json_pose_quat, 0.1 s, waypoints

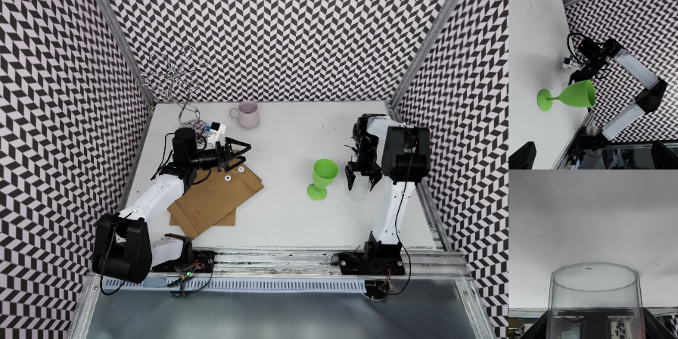R 267 -315 38, -55 2 -83, -4 -100 0, 68. L 274 103 240, 29 -94 -16, -21 -23 95, 93. Camera -197 48 895, 53 3 -85, 2 -100 -2
{"right": {"position": [0.267, -0.315, 0.038], "rotation": [0.006, -0.957, 0.018, 0.288], "gripper": 0.068}, "left": {"position": [0.274, 0.103, 0.240], "rotation": [0.620, 0.763, 0.012, 0.182], "gripper": 0.093}}

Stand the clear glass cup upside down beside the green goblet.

{"right": {"position": [0.266, -0.314, 0.039], "rotation": [0.007, -0.957, 0.019, 0.289], "gripper": 0.093}, "left": {"position": [0.273, 0.102, 0.240], "rotation": [0.620, 0.764, 0.012, 0.180]}}
